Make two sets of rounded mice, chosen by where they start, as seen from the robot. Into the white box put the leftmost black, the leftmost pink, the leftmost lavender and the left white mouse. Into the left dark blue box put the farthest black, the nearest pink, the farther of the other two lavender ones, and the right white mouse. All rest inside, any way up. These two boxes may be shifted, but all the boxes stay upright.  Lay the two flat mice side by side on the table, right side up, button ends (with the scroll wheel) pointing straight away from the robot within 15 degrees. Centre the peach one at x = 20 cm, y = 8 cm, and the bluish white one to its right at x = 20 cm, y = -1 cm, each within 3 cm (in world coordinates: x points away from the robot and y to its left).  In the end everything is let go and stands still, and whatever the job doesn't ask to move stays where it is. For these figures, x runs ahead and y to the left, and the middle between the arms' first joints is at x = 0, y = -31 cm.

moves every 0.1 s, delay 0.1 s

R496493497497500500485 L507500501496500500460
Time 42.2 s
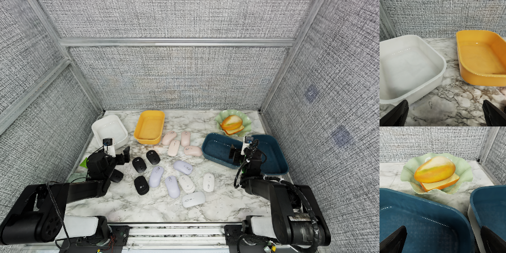C551 R569675359511536593599498489093 L409677357500532595600500500093

R492486493495500501485 L515501503493499500460
R478479481486500502491 L536499507484498501460
R468476472478501502500 L550496512477495501460
R453491454462502504500 L565507513464492503460
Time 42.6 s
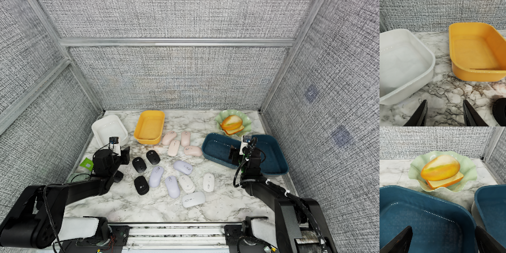C551 R563670357507541591600498493078 L418677358503541591600500497035

R447513437446504504500 L569526508453487505475
R446540421435505502500 L569547500445485508493
R447552410429506500500 L565558490443483510500
R453560409435507498500 L549547482451484511500
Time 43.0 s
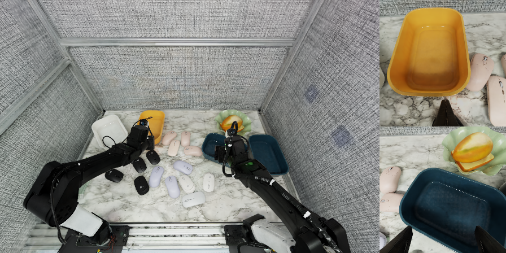C551 R540666346497572569600503501078 L450677370502570572600500497000

R462559414444508497500 L538530480461486511500
R477546431460509497500 L516516477473489509500
R483529451473508499500 L504509479482491508500
R491510474486508501500 L492508479488494507500
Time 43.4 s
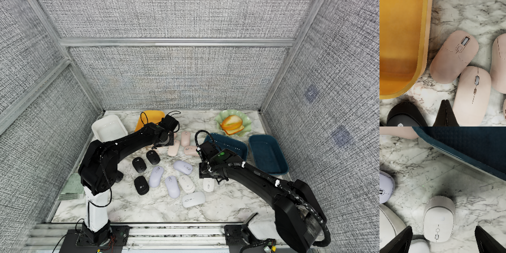C551 R526684324501597523600499499078 L467684370492589545600506505000

R496500488494506501500 L492507485492496505500
R499497495497504500500 L494506490495497504500
R500496497498503500500 L496504494497498503500
R501496498 L497504495498498503500
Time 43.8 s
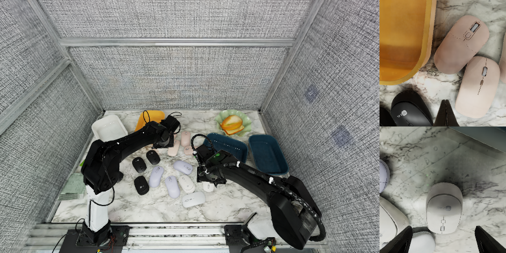C551 R524687320501599516600500494078 L466685367488592538599510508000

R501496498 L498504496498499503500
R501497499 L498503497498499502500
R501499499 L498502499
L498499501
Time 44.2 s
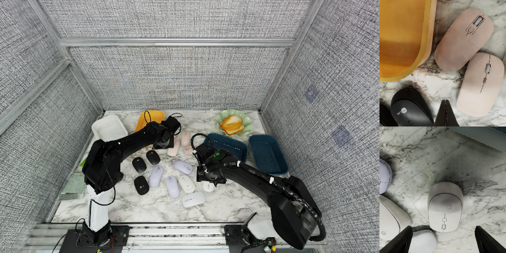C551 R524686320501599515600500493078 L466687365487592536599511508000

L499498501
L499499502
hold
hold
